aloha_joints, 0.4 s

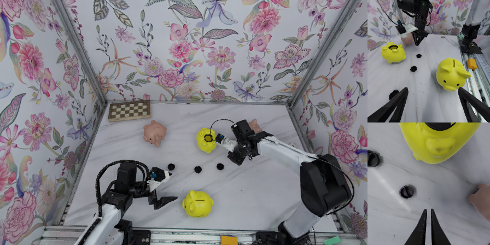R joints 24 97 65 -38 -2 -32, 337 -145 68, 29 17 -94, 81 -56 15, 8. L joints -12 43 15 -12 56 35, 167 126 129, 26 -90 -36, -96 -27 -2, 94. Camera -136 62 884, 64 2 -77, 1 -100 -1
[-0.216, 0.749, 0.270, -0.217, 0.973, 0.612, 1.00, 0.414, 1.698, 1.126, -0.663, -0.037, -0.558, 0.08]

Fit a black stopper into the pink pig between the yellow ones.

[-0.392, 0.844, 0.354, -0.290, 1.051, 0.701, 1.00, 0.500, 1.855, 1.343, -0.943, -0.015, -0.649, 0.07]
